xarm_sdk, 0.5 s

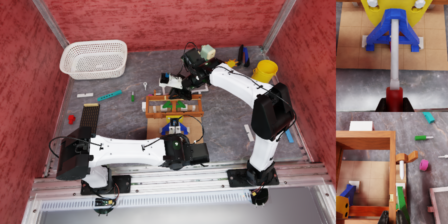R 327 14 151, 3 65 -76, 100 -3 1, 7. L 119 10 112, 55 -4 -83, -3 -100 3, 18. Camera -133 34 831, 49 0 -87, -5 -100 -2
right.set_servo_cartesian([326.9, 14.2, 150.5, 179.2, -40.6, 88.7])
right.set_gripper_position(69)
left.set_servo_cartesian([119.3, 9.8, 112.1, 178.1, -33.5, -0.8])
left.set_gripper_position(169)

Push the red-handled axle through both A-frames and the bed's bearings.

right.set_servo_cartesian([326.9, 14.2, 149.5, 180.1, -40.3, 87.5])
right.set_gripper_position(0)
left.set_servo_cartesian([115.9, 10.8, 114.4, 179.4, -32.8, -1.9])
left.set_gripper_position(0)
